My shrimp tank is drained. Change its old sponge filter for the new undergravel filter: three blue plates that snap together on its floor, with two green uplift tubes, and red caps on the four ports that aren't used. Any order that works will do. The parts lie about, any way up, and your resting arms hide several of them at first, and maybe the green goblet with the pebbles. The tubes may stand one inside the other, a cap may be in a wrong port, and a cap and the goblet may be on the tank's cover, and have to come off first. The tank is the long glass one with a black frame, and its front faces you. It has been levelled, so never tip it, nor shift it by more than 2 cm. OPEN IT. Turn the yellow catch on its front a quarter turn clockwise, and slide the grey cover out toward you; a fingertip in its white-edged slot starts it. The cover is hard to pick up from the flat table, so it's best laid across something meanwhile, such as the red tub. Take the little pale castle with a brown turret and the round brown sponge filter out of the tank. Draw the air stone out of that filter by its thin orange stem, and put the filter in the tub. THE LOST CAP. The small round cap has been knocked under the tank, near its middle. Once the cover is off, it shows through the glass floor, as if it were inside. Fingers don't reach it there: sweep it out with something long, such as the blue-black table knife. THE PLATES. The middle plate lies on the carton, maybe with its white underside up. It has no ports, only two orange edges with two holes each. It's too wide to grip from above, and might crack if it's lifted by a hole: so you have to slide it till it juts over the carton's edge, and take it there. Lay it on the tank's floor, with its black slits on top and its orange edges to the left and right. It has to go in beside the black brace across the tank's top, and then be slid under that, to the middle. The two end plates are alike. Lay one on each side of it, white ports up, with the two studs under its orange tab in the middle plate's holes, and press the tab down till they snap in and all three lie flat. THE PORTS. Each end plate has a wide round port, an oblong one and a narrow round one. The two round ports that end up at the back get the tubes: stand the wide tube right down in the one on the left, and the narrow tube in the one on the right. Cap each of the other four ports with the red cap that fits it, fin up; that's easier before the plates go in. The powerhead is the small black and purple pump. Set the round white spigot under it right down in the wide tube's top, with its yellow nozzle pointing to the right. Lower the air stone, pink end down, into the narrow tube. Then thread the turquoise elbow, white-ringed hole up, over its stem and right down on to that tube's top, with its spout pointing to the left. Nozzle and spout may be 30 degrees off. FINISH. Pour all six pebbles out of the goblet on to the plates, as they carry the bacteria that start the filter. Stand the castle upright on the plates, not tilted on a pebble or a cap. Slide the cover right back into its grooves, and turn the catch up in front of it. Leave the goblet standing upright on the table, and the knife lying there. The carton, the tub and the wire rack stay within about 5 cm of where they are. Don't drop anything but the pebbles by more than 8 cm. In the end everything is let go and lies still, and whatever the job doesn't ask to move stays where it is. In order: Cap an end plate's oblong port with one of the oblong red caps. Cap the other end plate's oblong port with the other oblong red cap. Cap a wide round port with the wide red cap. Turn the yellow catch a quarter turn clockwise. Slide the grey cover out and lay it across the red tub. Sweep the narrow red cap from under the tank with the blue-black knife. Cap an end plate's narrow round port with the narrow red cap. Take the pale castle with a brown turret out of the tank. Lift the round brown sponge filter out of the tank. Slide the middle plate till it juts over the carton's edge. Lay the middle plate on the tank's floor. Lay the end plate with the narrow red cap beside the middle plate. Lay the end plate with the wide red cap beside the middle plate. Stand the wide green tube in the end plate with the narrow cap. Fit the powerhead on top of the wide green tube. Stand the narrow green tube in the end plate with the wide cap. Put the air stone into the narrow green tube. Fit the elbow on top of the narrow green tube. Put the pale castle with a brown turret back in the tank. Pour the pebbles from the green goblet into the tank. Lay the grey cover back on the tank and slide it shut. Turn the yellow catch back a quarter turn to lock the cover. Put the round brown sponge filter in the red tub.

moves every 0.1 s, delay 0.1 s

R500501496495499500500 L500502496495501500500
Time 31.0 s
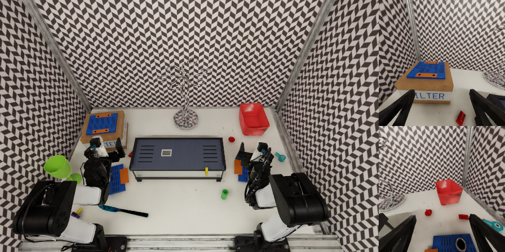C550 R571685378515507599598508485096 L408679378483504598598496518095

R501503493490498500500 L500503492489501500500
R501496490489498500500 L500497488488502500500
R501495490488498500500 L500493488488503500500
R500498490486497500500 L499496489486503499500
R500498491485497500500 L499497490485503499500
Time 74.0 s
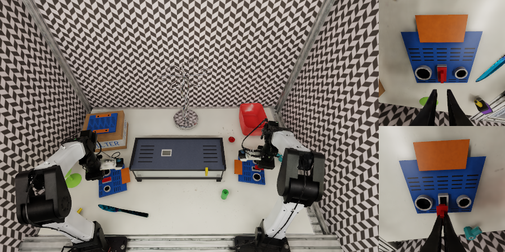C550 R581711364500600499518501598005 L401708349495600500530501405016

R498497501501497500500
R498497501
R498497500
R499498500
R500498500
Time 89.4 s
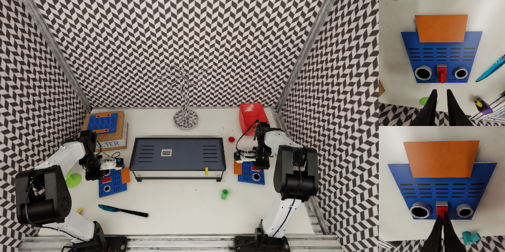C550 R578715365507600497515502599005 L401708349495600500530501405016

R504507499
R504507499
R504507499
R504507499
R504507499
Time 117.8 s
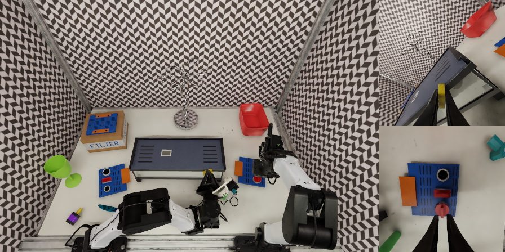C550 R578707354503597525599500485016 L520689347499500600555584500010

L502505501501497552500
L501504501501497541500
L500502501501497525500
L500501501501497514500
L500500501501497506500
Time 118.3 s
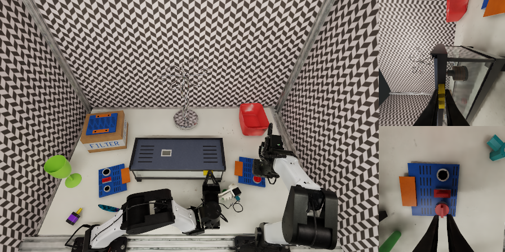C550 R578707354503597525599500485016 L521691347500499600502600501010

L500499501500497501500
hold
hold
L500499501500498501521
L500499501500498501521
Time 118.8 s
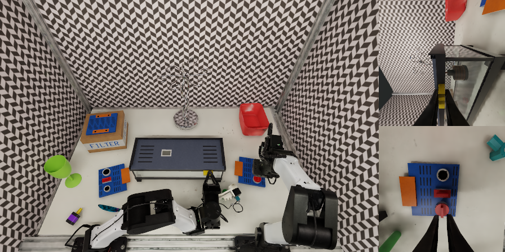C550 R578707354503597525599500485016 L521691347498499600499600501013

L502500501500501501513
L507502500501504501500
L508503500501505501500
L508503500501505500500
R486491500499493501494 L506504489500505500500
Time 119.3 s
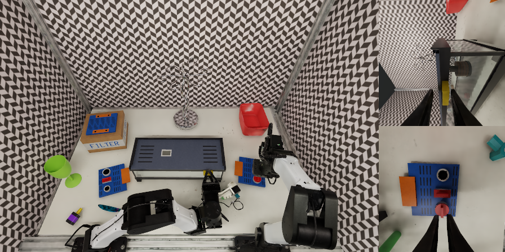C550 R578707354503597525599500485016 L520689347493499600499600501030

R472482499498487501494 L503504477500503500500
R452468502498477501492 L493502474
R439459502499471502493 L484501472500501498500
R433455500498467502495 L463498483499499498500
R432455498497466503500 L447490494498497495500
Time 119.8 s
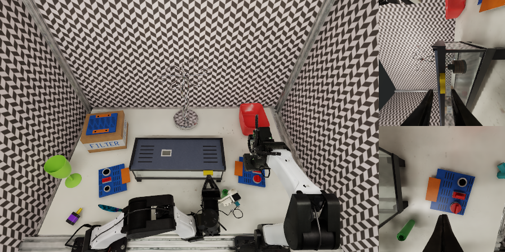C550 R564695358497596529600500508000 L519691340497499600498600501030

R432457497496466503500 L439480499496496492500
R432462497495465502500 L442473501495496488500
R429472497494463501500 L446479502494496489500
R426478497495461501500 L448491502493496493500
R422487498496459501500 L447501501490497497500
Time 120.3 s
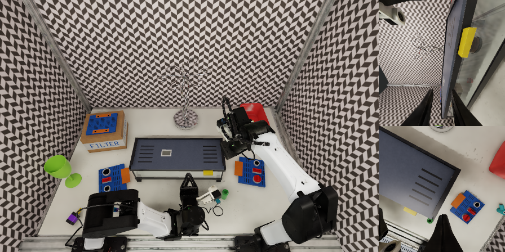C550 R534674363481594529586501551000 L498682339495504600509600497030

R420493500497457501500 L444503500488497498500
R418504501498456502500 L433499499485495495500
R417511502498455502500 L424497499482493492500
R418517500499455502500 L414496498478490488500
R417517500499455503500 L409495497475488484500
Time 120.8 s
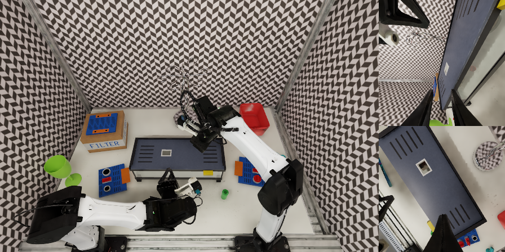C550 R501669367466592518548501588000 L478676341492520598524595483030

R422517500500458504500 L408495495472485479500
R427516501501461504500 L410495493470484476500
R451526497499472502500 L417494492470483472500
R472537492497482500500 L424490491471482469500
R491535487494490498500 L436491490475483468500
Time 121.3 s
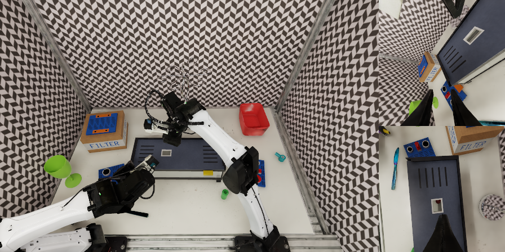C550 R473673371456590507506495600000 L443667344484552584563571469030

R494524492495494500500 L447493489477486469500
R493510495497495502500 L459497488480488470500
R493508495497496502500 L465495489482490471500
R494509494497496501500 L470494490485490471500
R495509494497497501500 L471492492487489470500
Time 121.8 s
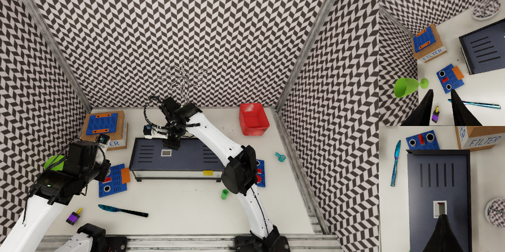C550 R472678370457590503502497600000 L415660344485573567594532486030

R496509494497497500500 L474493493490490473500
R497510495497498499500 L477493495492490476500
R498507496 L493496494495497484500
R499507497 L505498494497502491500
R500506498 L512501493498505495500
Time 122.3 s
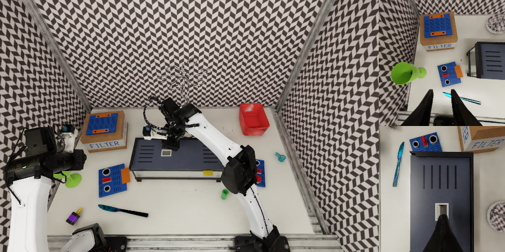C550 R471679369456590501499499600000 L400658344493582556600504507030

R501503499 L510499492499504498500
R501502499 L508498493500503499500
L506498494
L505497495
L503499497
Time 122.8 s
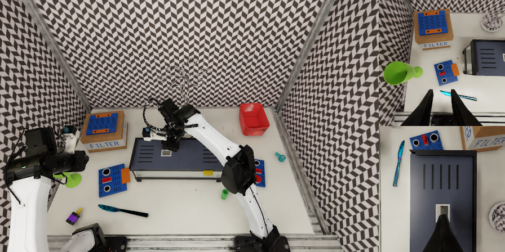C550 R471680368457590500499500600000 L402658343497583556600501504030

hold
hold
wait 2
R499507503501501501500
R498514505
R498519505
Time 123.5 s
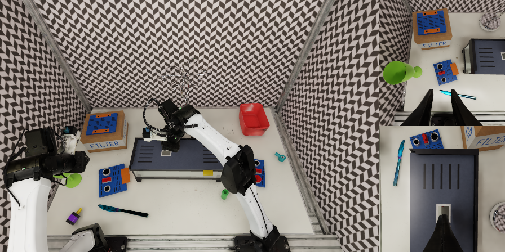C550 R471682368458591499499501600000 L403658343498583556600501503030

R496513506503501503500
R496508507504501504500
R496499507505501504500
R496493507505501504500
R497491506505501504500
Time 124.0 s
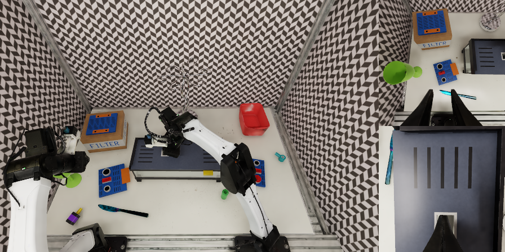C550 R471692368460591497499503600000 L403658343498583556600501503030

R499494504504501503500
R500496502503501503500
R501494502503501502500
R503494501
R503494501
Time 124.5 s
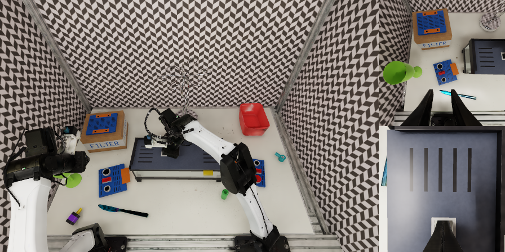C550 R470694369458591498499501600000 L403658343498583556600501503030

R503494501
R503494501
R503494501
R503494501
R503494501
R503494501
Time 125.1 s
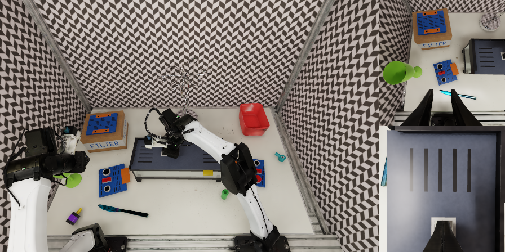C550 R470694369457590499499501600000 L403658343498583556600501503030

R503495501
R503495501
R502495501
R502495501
R502495501
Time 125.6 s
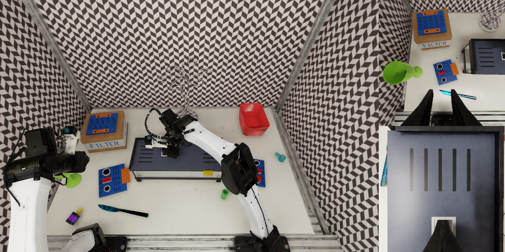C550 R470694369457590499499500600000 L403658343498583556600501503030

R501496501
R500497501
R499497502
R499498502
R499498502
R499498502
R498498501
R498498501
R498498501
R499498502
R499498501
R498498501
R498498501
R498498495
R498498489
R498499483
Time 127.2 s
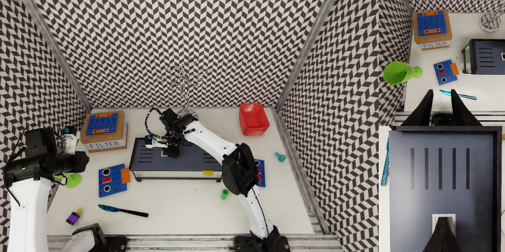C550 R471692368457590500500500600000 L403658343498583556600501503030

R498503477
R497507476
R498510476
R499511478497500499500
R499513479497499498500
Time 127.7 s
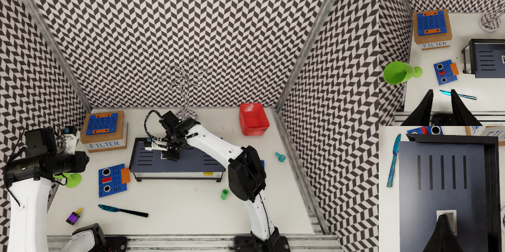C550 R471689363455589503501497600000 L403658343498583556600501503030

R500513479496499497500
R500514478496498497500
R500514477495498497500
R501514478495498496500
R501514480495498496500
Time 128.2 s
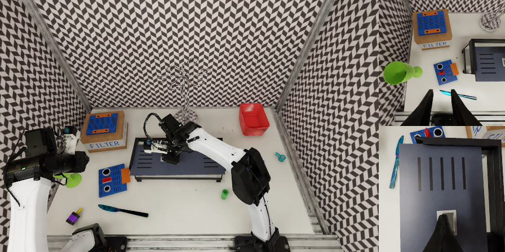C550 R470689360454589505501495600000 L403658343498583556600501503030

R501515482495498496500
R502515484495498496500
R502515485495498496500
R502515485495498496500
R502515485495498496500
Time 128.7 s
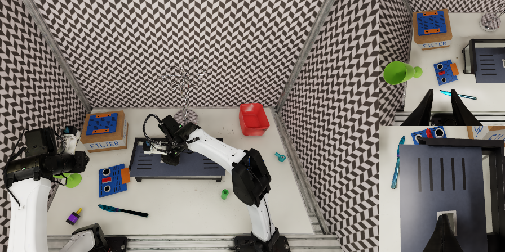C550 R470689359454589505501496600000 L403658343498583556600501503030

R502514486495498496500
R502511488495498497500
R502509491496499498500
R502507494497499499500
R501505496
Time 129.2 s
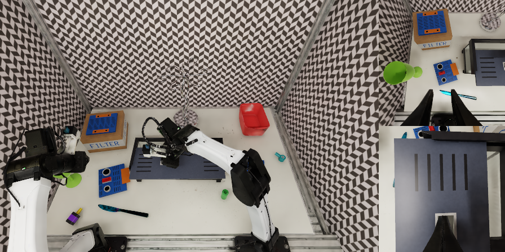C550 R470691357456590502500498600000 L403658343498583556600501503030

R500502499
R500502499
R500502499
hold
hold
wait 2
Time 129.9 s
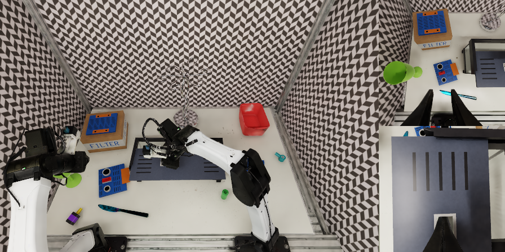C550 R470692356456590501500499600000 L403658343498583556600501503030

hold
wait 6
R502485501500500499500
R504469501500500498500
R501458503508498499536
R498452506517495501536
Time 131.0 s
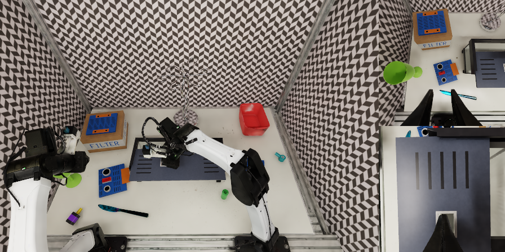C550 R471689355458591498499501600007 L403658343498583556600501503030

R495460503533491502522
R493460502548488503500
R493457501559488505500
R488452507565489509500
R486450512567494512500
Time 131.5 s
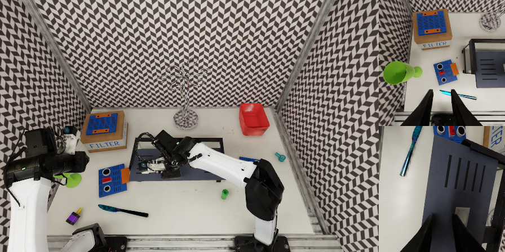C550 R472686344461590518479473594035 L403658343498583556600501503030

R487449512568499515500
R487449509563506517500
R489449505558512520500
R489447505551518523500
R493447503546521526500
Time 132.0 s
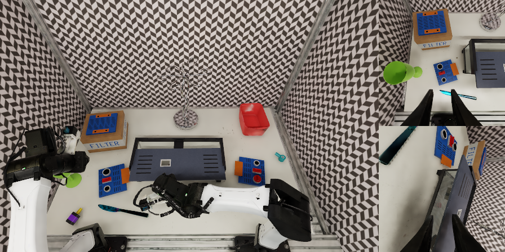C550 R470689333452564560468423556035 L403658343498583556600501503030

R496448502540523527500
R499456500536524526500
R503462497531524525500
R506464495529523526500
R508470500524521525500
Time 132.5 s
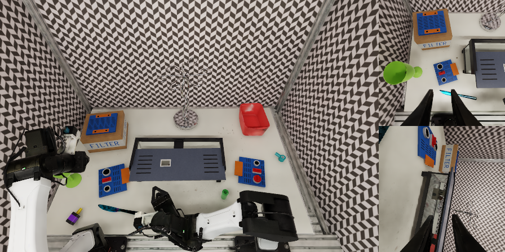C550 R466688325452527583482404521035 L403658343498583556600501503030

R509477505521519524500
R511486517514517521500
R513493525508514518500
R513484523504512517500
R512477519502510517500
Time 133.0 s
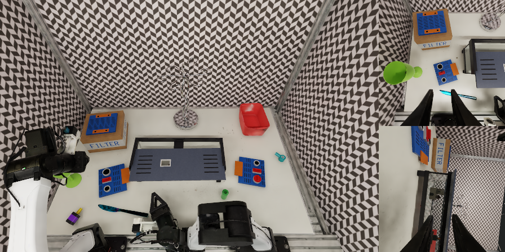C550 R465695325457507590488401502035 L403658343498583556600501503030

R509473513502509516500
R508476510501508514500
R508478509501508512500
R508480509501508512500
R507481508501507511500
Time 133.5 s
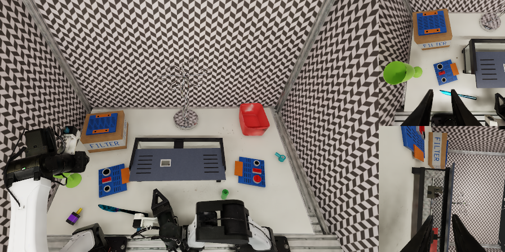C550 R466693327460504591493400501035 L403658343498583556600501503030

R505483506501505510500
R503487504500503507500
R501491502500502505500
R500494500
R499495500
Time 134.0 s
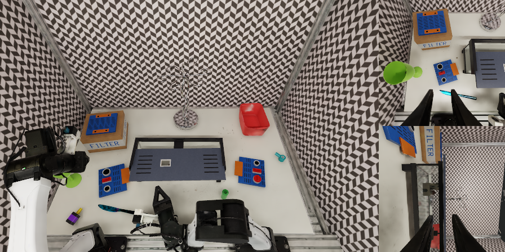C550 R468690329465501594501400501035 L403658343498583556600501503030

R499497500
R499498500
R499498500
hold
hold
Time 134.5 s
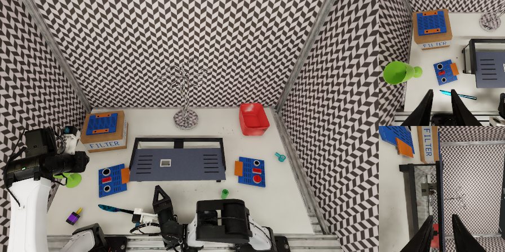C550 R468689329465500594503400501035 L403658343498583556600501503030

hold
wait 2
R499501508500499499500
R498501516
R498501521
R496501519
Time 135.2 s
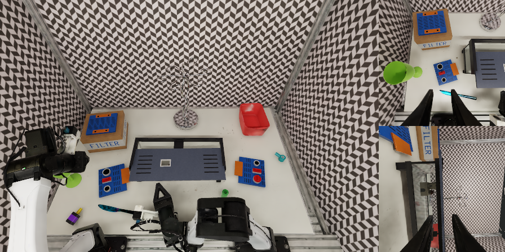C550 R468689332467500594503400501035 L403658343498583556600501503030

R494500513500496499500
R494501506500496499500
R494501505500496499500
R495500505501497500500
R496500507
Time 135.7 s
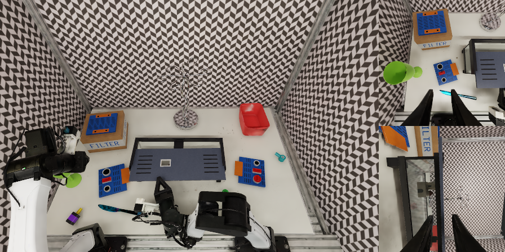C550 R468689338466500594502400501035 L403658343498583556600501503030

R497500508
R497501507
R497501505
R497501502
R496501500
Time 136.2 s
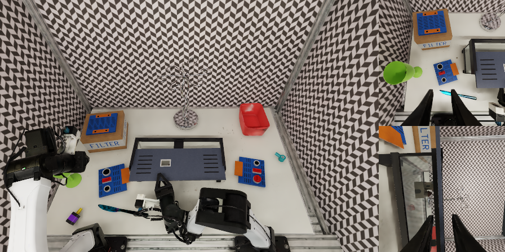C550 R468688342466500594503400501035 L403658343498583556600501503030

R496502499500498500464
R497502499500499500464
R497502499500499499485
R497500499
R497500499
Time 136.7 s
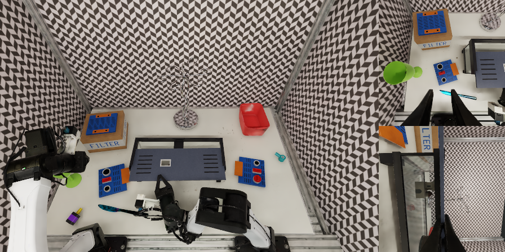C550 R468689342466500594501400500005 L403658343498583556600501503030

R497500499
R497500499
R497500499
R498500499
hold
R500500490
R501500481500501502496
R501500471
R502500464
R502501462
R503501462
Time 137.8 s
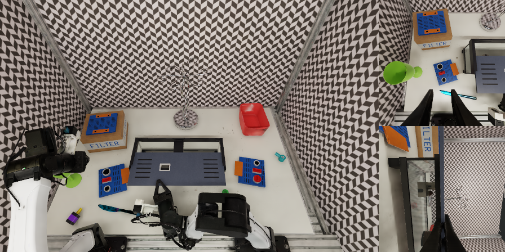C550 R468688335467500594501400501005 L403658343498583556600501503030

R504501462499499501496
R504501462
R504501472
R504500474
R504500476
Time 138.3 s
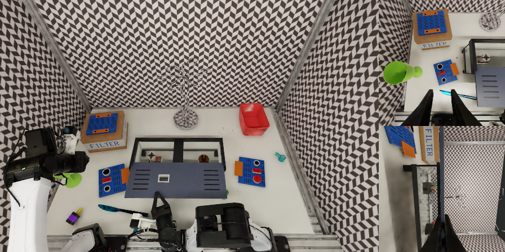C550 R467689324467500595500400501005 L403658343498583556600501503030

R504500475
R504500480
R504500483
R504501486
R504501487
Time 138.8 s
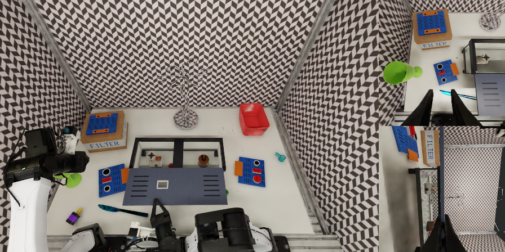C550 R467688317466500594501400501005 L403658343498583556600501503030

R505501487
R505501488
R505502488500501501496
R505502490
R506503494
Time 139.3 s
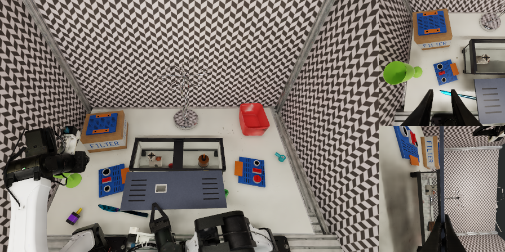C550 R466688313463500593503400501005 L403658343498583556600501503030

R506503496
R506503497500503498496
R506504497500503498496
R506504497500503498496
R506504498500503498496
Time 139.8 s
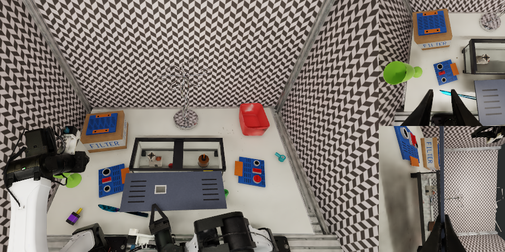C550 R466688312463500593503400501005 L403658343498583556600501503030

R506503500
R505502501
R504502502
R504501501
R502501501
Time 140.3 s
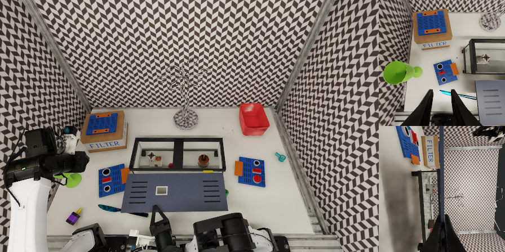C550 R467688311465500594503400501005 L403658343498583556600501503030

R502501501
hold
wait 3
R501487500500499498496
R501473500500499497496
R502455502500498498496
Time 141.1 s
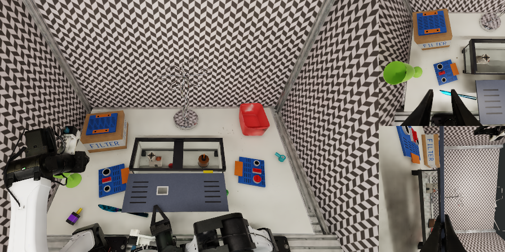C550 R468688312466500594502400501005 L403658343498583556600501503030

R501442504501495499496
R510456513502491497496
R518476522503488494496
R517493524503487491496
R516496525503486492496
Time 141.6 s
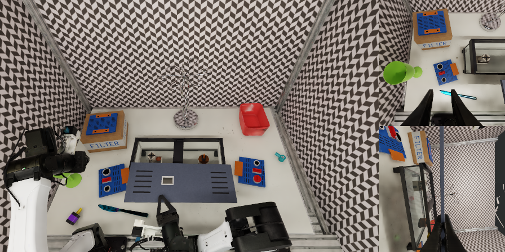C550 R476672317465500594508400503005 L403658343498583556600501503030

R514493522503484494496
R515492521502483495496
R516491522502483496496
R516492522502482496496
R514494519502481496496
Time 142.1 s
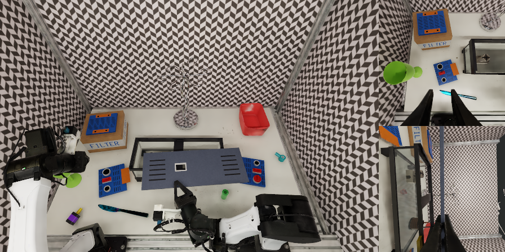C550 R488671329457500590504400502005 L403658343498583556600501503030

R514495519502481496496
R513494518502480496496
R512494516502480496496
R512493515503479496496
R512493514503478497496
